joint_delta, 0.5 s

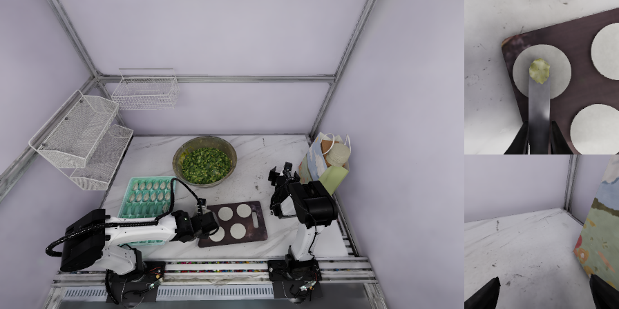R joints 6 105 24 68 25 4, 412 -328 83, 92 -33 -19, -33 -94 2, 93. L joints -68 85 46 -39 -22 -57, 158 69 42, 41 -5 -91, -16 -99 -2, 19. Camera -131 -60 876, 64 -1 -77, -1 -100 0

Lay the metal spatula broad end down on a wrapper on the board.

L496525488534498480496
